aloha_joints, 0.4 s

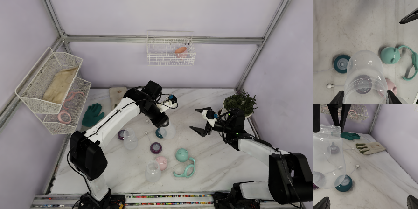R joints 4 77 34 25 -57 -33, 330 -136 199, 45 87 -18, 87 -39 30, 92. L joints -35 99 98 -64 19 20, 303 25 224, 14 -50 -85, -88 -46 13, 48. Camera -143 82 870, 65 -3 -76, -2 -100 2
[-0.614, 1.725, 1.715, -1.111, 0.337, 0.355, 0.52, 0.064, 1.349, 0.594, 0.444, -0.990, -0.579, 0.99]

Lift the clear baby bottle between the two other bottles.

[-0.590, 1.837, 1.837, -0.965, 0.510, 0.388, 0.46, 0.064, 1.349, 0.594, 0.444, -0.990, -0.579, 0.99]
